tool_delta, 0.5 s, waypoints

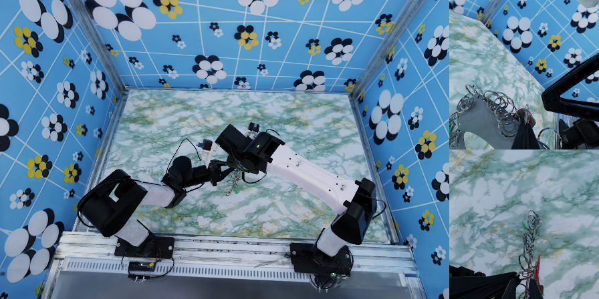R 49 722 371, -7 90 43, 95 19 -24, 12. L 22 760 368, 95 7 30, 27 -67 -69, 1. Camera 918, -1 87 50, 100 1 0

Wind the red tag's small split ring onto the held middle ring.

R500502505490469543501 L500500500508481520499
